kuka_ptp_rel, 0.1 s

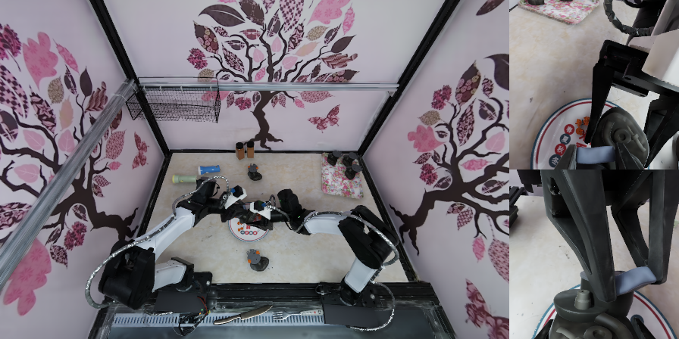R joints 44 102 44 28 -40 -25, 236 73 122, 3 93 -37, 100 1 10, 55. L joints -18 69 37 -14 46 34, 253 106 165, 27 -82 -51, -94 -33 3, 29. Camera -145 37 903, 63 4 -78, 7 -100 1

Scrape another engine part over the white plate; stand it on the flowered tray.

R: PTP_REL {A1 -0.05, A2 -0.06, A3 0.01, A4 -0.02, A5 -0.05, A6 -0.06}
R: GRIP(14.2)
L: PTP_REL {A1 0.03, A2 0.02, A3 -0.07, A4 0.02, A5 0.06, A6 -0.03}
L: GRIP(0.0)
